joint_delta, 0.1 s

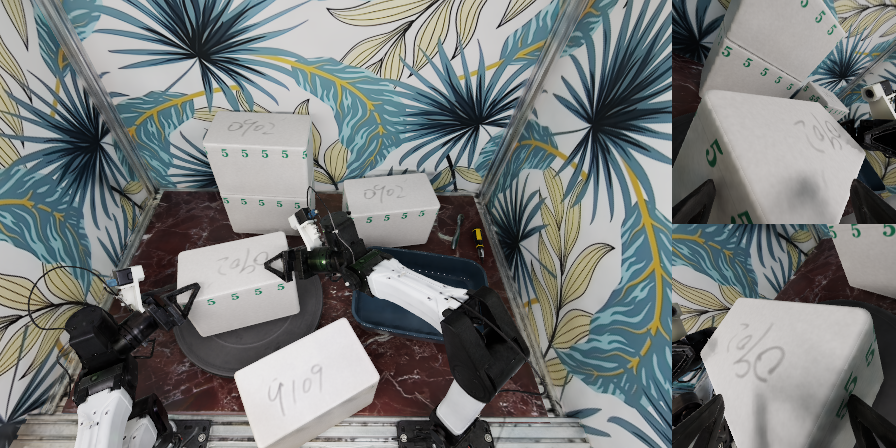R joints 37 96 66 -1 -32 23, 326 57 206, 25 87 -43, 64 -48 -60, 94. L joints 25 33 12 10 56 -29, 256 265 203, 84 -53 -12, -35 -70 62, 94. Camera -109 -55 877, 63 -1 -78, 0 -100 2

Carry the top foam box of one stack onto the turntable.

R519506489530467493500 L497517505507563511500
